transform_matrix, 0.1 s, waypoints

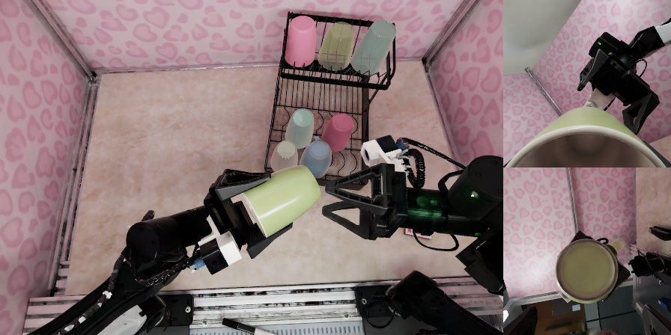R 153 -72 411, 20 97 -16, -11 -14 -98, 90. L 155 16 403, 13 -91 40, -69 -37 -62, 81. Camera 27 52 860, 38 -1 -93, -4 -100 -1
right matrix: 0.974 -0.109 0.197 0.153 -0.211 -0.139 0.967 -0.072 -0.078 -0.984 -0.159 0.411; gripper: 0.090
left matrix: -0.708 -0.694 0.133 0.155 0.193 -0.371 -0.908 0.016 0.679 -0.617 0.396 0.403; gripper: 0.081

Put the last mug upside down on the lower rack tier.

right matrix: 0.967 -0.122 0.225 0.171 -0.240 -0.126 0.963 -0.049 -0.089 -0.985 -0.151 0.409
left matrix: -0.709 -0.694 0.126 0.155 0.196 -0.365 -0.910 0.016 0.678 -0.621 0.394 0.403; gripper: 0.040
